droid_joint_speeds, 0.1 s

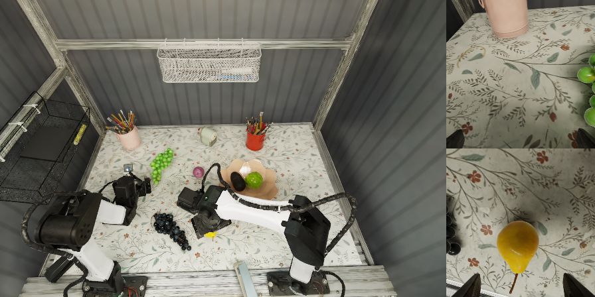R joints 62 99 76 -61 6 39, 169 -17 90, 12 4 -99, 39 -92 1, 71. L joints -5 100 25 47 -18 -1, 400 322 43, 87 23 -44, 19 -97 -14, 97. Camera -123 -59 878, 63 -1 -77, -3 -100 -1

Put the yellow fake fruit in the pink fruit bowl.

[-0.02, 0.19, -0.31, 0.49, 0.00, -0.02, 0.26, 0.00, 0.00, 0.00, 0.00, 0.00, 0.00, 0.00]
